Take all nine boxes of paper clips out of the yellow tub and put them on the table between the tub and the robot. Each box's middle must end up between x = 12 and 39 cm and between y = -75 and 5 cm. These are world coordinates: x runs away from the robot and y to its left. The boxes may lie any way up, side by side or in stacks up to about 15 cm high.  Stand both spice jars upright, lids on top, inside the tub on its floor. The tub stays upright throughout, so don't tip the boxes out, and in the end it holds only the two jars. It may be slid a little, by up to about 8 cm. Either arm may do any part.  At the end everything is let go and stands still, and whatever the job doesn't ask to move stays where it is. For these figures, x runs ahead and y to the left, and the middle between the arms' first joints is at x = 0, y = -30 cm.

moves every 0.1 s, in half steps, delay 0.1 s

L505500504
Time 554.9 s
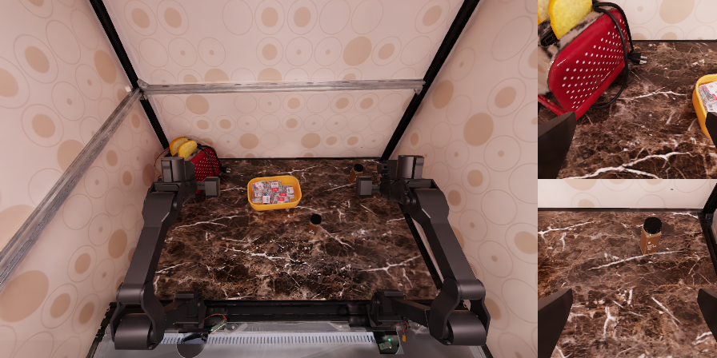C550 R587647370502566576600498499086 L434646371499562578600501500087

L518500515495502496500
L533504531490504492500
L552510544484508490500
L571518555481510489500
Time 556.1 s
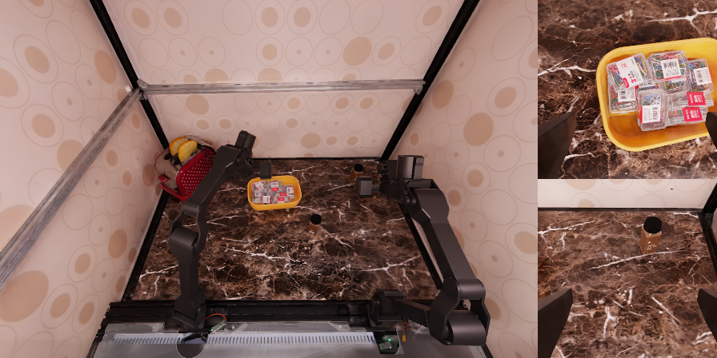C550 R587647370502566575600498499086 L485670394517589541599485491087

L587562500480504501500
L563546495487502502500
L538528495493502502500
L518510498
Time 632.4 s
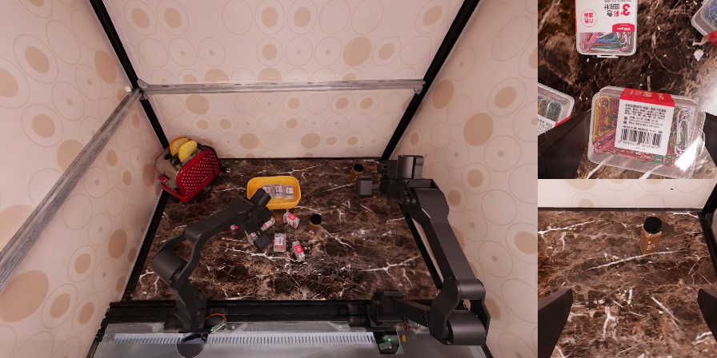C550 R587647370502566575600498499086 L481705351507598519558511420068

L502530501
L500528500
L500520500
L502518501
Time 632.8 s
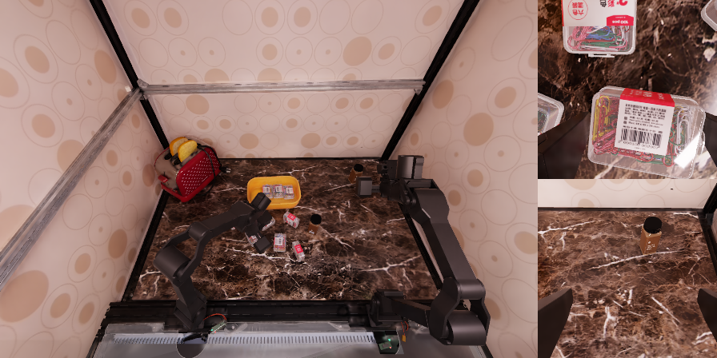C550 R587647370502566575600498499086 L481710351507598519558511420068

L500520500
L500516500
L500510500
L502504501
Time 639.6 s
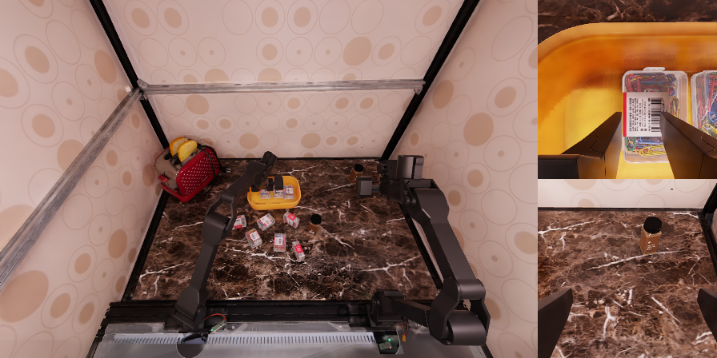C550 R587647370502566575600498499086 L489707408501593537600498504047

L512490496497500503513
L507496498
L502496501
hold
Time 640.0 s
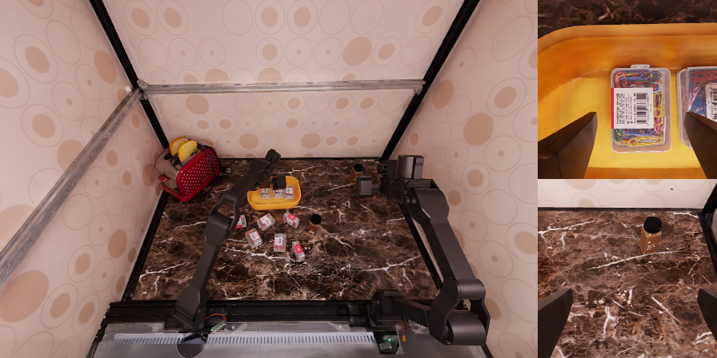C550 R587647370502566575600498499086 L491705408500594535600499503058

hold
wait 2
L502512501
L501524503499500497500
L503530503497498497500
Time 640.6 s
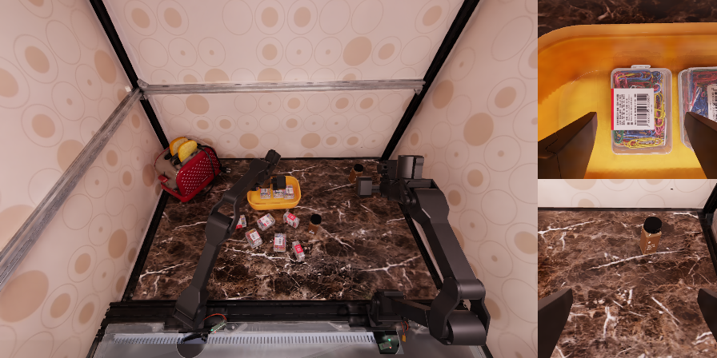C550 R587647370502566575600498499086 L491707408500594535600499504058

L504522501
L501516503
L501518503
L502516501
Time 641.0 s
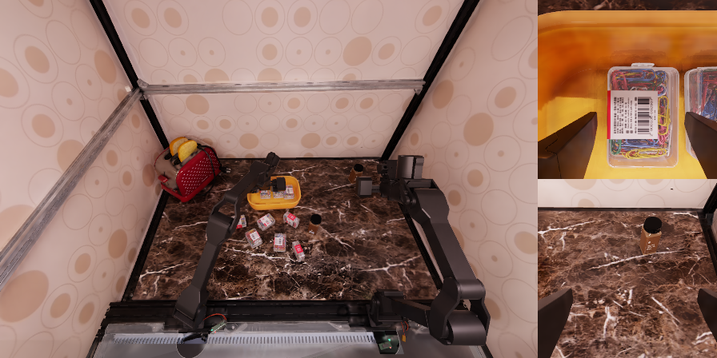C550 R587647370502566575600498499086 L491711408501594534600498505058

L500512500
L500506500500500500474
L500506500500500500474
L500504500500500500485
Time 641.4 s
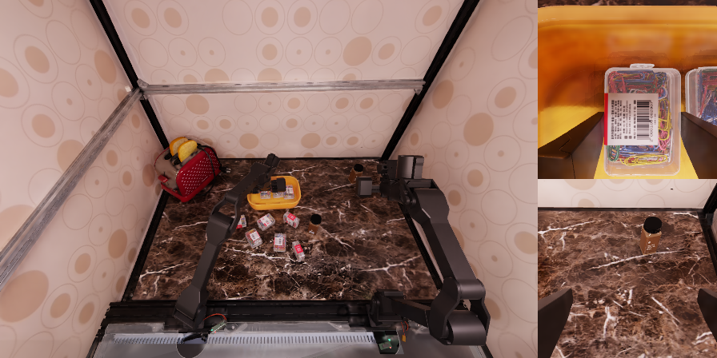C550 R587647370502566575600498499086 L492712409501594535600497505046

L501506498499500502488
L501504498499500502488
L498504499498500499488
L499492497
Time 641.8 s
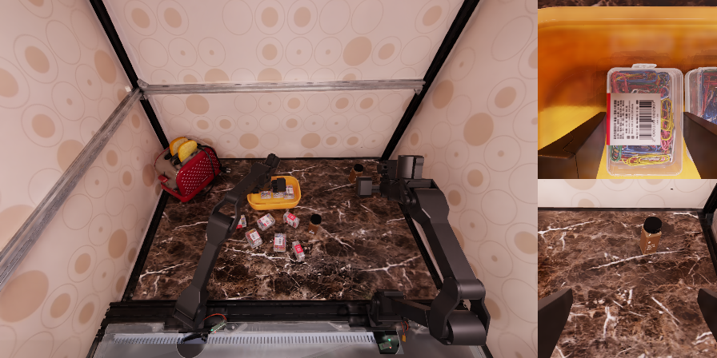C550 R587647370502566575600498499086 L492712409501594535600497505046

L499480496
L502472494
L501466496504500501490
L502466494
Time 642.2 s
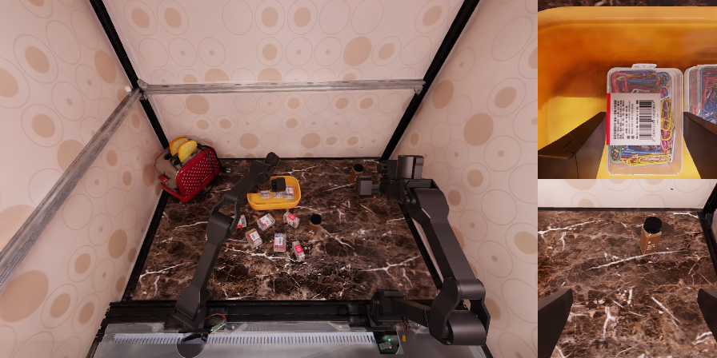C550 R587647370502566575600498499086 L491709408500594534600498505046

L502466494
L503476499
L502476494
L503472491
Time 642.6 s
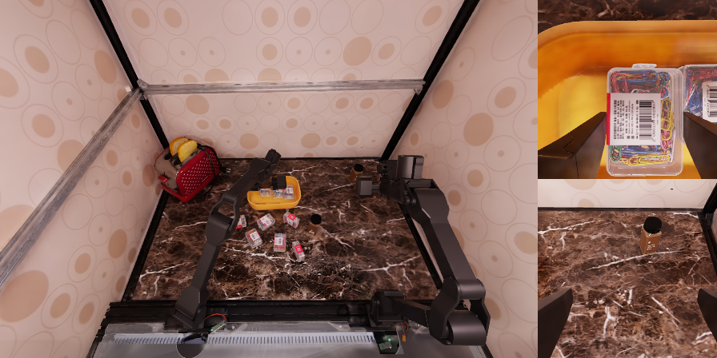C550 R587647370502566575600498499086 L491704407500594534600499505046

L502466488503500499490
L502464490
L502464490
L502468490504500499490
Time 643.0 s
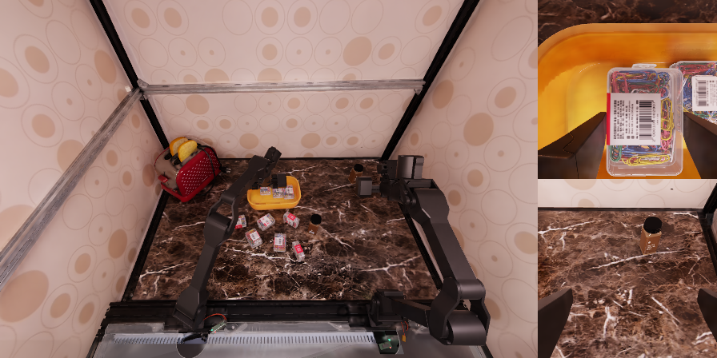C550 R587647370502566575600498499086 L491699405500594535600498505046

L502464490
L503476492
L501486496
L503490499
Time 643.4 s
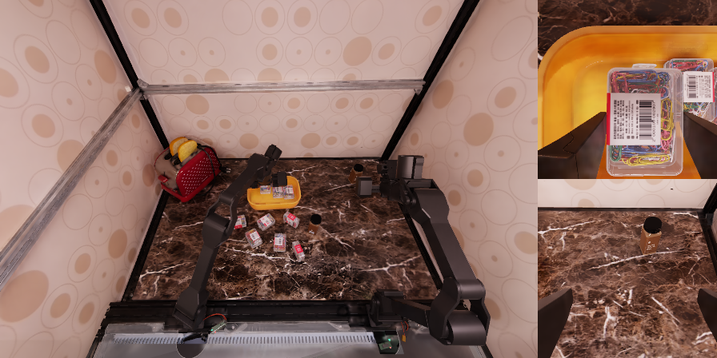C550 R587647370502566575600498499086 L492695403500593536600498505046

L500496500
L502494501
L502494501
L502494501
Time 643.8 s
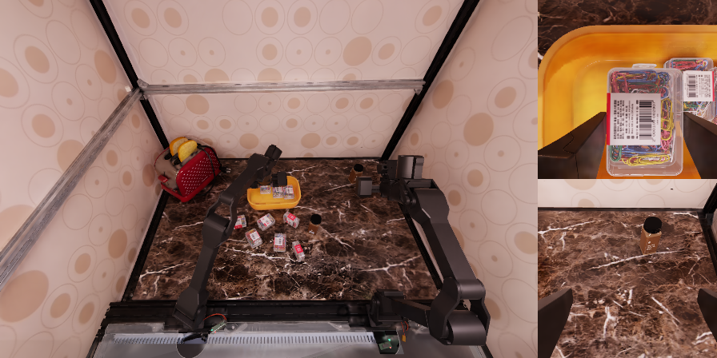C550 R587647370502566575600498499086 L492694404500593537600498505046

hold
hold
hold
hold
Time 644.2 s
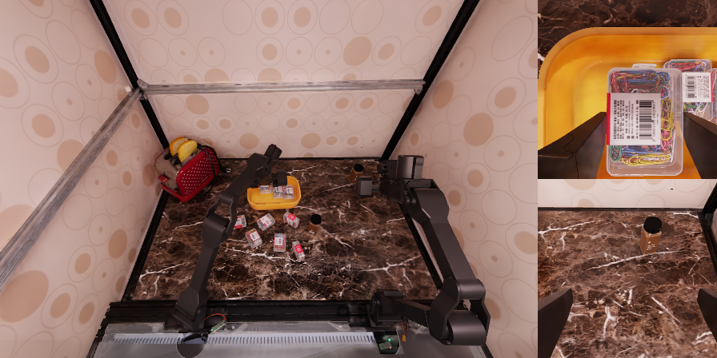C550 R587647370502566575600498499086 L492694403500593537600498505046

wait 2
L506500496
L518500481
L534502459498502499490
L549504435496504501490
L558504415
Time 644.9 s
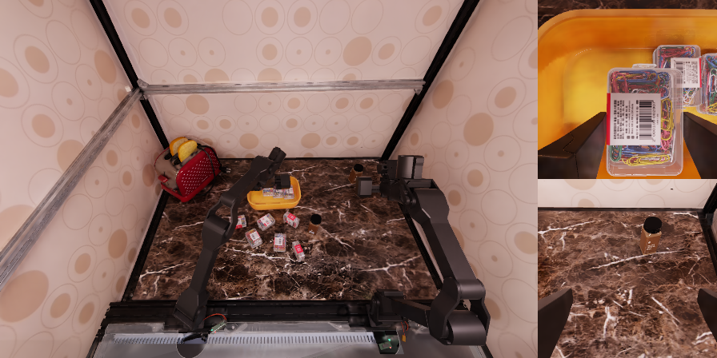C550 R587647370502566575600498499086 L497694396501593536600498504046

L562508399496502501490
L559512383
L552514372496502501490
L541516364496504501490
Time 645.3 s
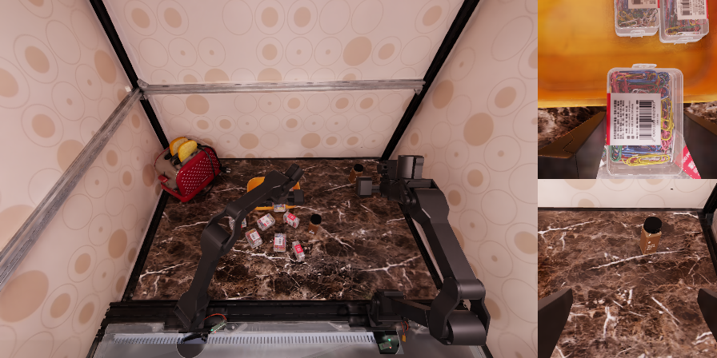C550 R587647370502566575600498499086 L509695373500594534600499502046

L529518360
L515520363497504501490
L503524367
L491526378499504502490
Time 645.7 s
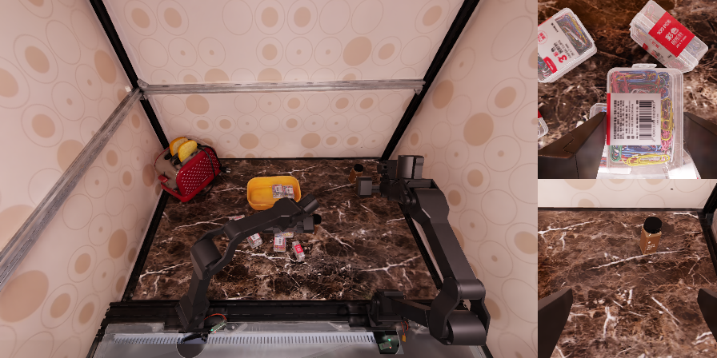C550 R587647370502566575600498499086 L513698345501594533600500499046

L482526391
L478522407501502503490
L477520428
L480514448
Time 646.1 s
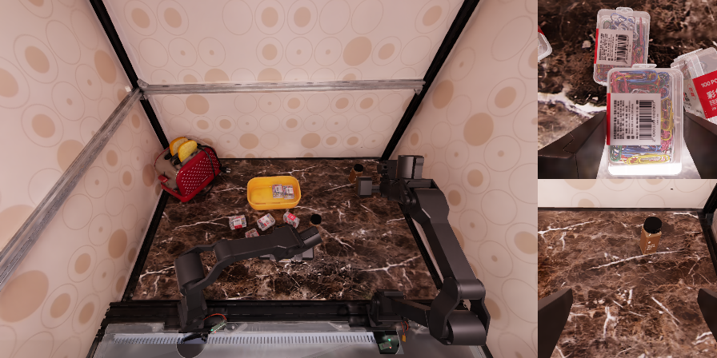C550 R587647370502566575600498499086 L509702328500594534600501498046

L487510470
L494504487
hold
hold
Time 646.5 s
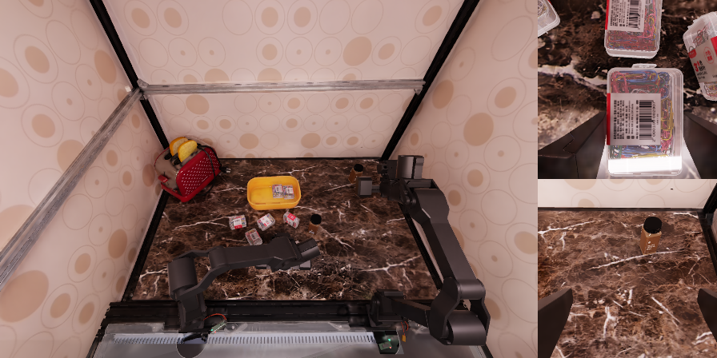C550 R587647370502566575600498499086 L507703323500594534600501498046

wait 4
L500512500
L500526500
L502532501
L502530501
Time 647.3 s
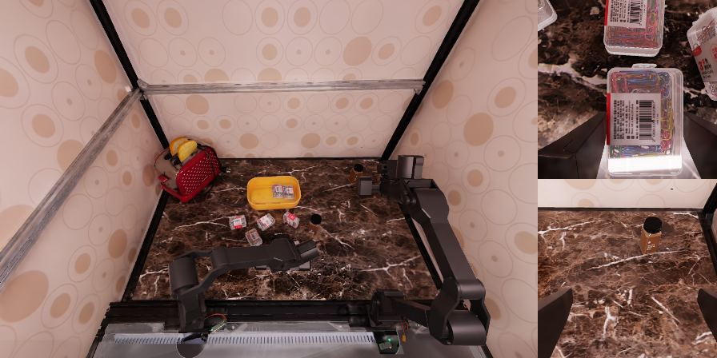C550 R587647370502566575600498499086 L507707323500594534600501498046

L500528500
L500520500
L500518500
L499518502
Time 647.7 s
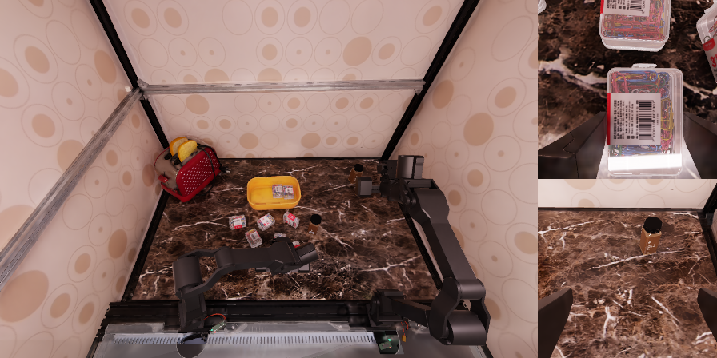C550 R587647370502566575600498499086 L507711323500594534600501498046

L500516500
L500510500
L500506500
L499506497499502502518
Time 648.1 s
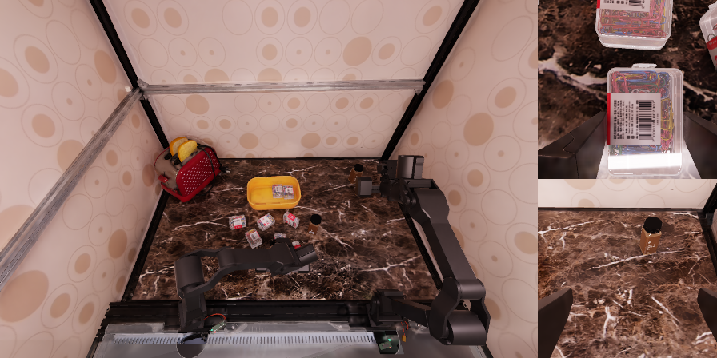C550 R587647370502566575600498499086 L507712323500594535600500498045

L498504499499502502518
L498504499499502502514
L500498500
L498484499
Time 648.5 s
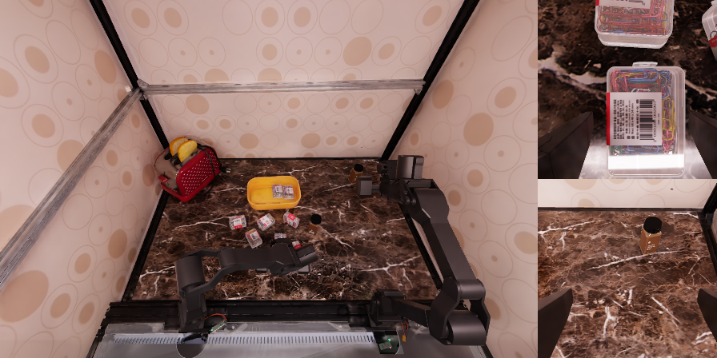C550 R587647370502566575600498499086 L507713323500594535600501497064

L500474500
L500470500
L500472500
L499474502
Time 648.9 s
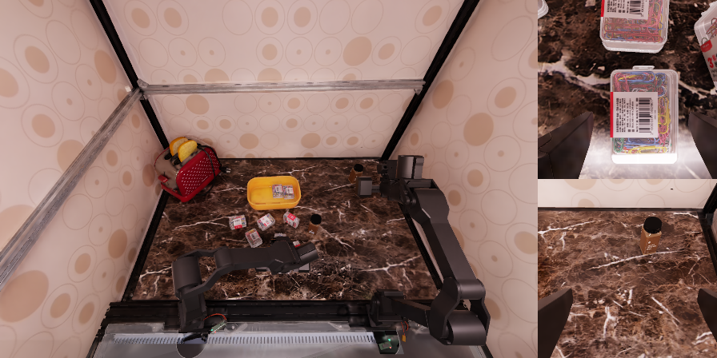C550 R587647370502566575600498499086 L507708323500594535600501497064

L500484500
L500494500
hold
hold
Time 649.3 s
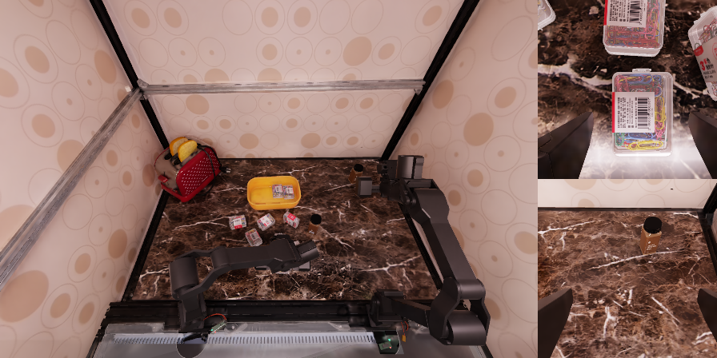C550 R587647370502566575600498499086 L507706323500594535600501497064

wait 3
L502498505
L510494519501498498500
L524486540
L531482562503498497500
L535478579505498498500
